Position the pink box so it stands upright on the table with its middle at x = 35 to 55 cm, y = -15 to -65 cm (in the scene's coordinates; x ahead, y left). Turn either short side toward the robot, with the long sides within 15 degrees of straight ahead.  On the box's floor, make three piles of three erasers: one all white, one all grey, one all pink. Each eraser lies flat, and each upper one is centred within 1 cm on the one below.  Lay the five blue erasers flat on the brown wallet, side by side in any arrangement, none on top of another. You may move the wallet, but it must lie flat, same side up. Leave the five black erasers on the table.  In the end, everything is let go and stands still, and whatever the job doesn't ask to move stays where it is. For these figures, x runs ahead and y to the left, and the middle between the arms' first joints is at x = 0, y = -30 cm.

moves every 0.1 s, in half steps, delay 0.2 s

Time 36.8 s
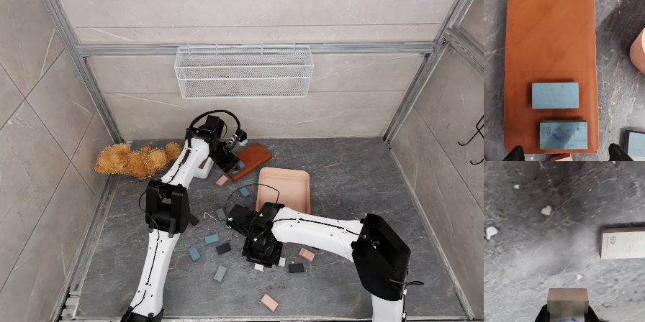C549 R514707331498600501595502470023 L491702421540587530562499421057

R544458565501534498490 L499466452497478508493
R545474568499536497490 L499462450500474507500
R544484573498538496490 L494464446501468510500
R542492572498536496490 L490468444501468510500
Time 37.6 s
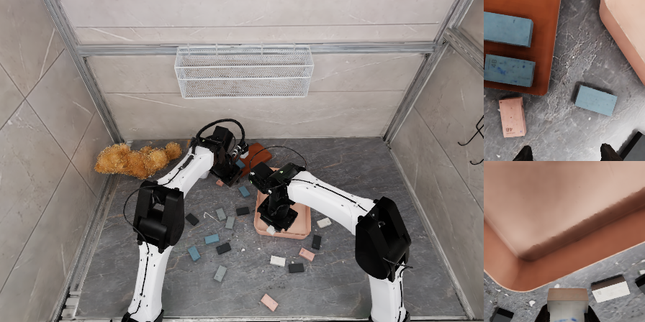C549 R525700355498600501578502438023 L491701402526593526575498434045

R546500574498540496490 L487476438496464510500
R542502569498536496490 L487478438495466508500
R543516567498536496490 L485480434493466507500
R543528563498534496490 L482480434492466509500
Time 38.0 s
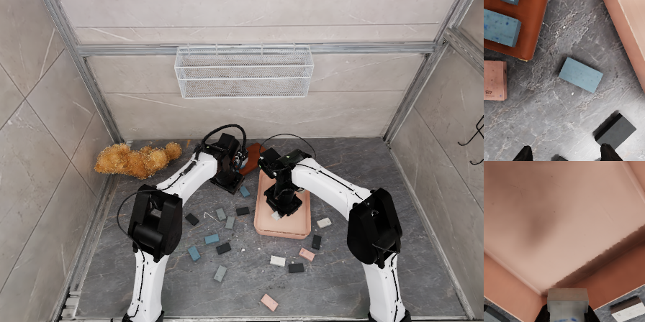C549 R530701367498600501565502424023 L491701392518595524583498445045

R542536564498536496490 L481482429491466511500
R533526549499528497490 L481482443493472507500
R531526552501528498490 L480488433490470508500
R531526560503530499490 L478492422487464509500
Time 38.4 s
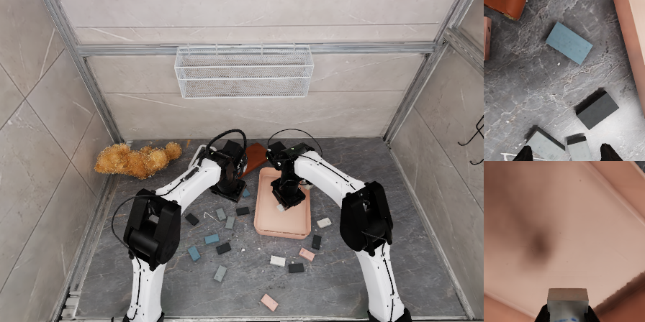C549 R537708378500600498550498413023 L492701382512597520590498456045

R522516552504524500490 L478492434490470508500
R521520534503516499490 L482504442493474507500
R512516515503508499490 L482516453496478507500
R504516512504506500490 L480526457496478507500
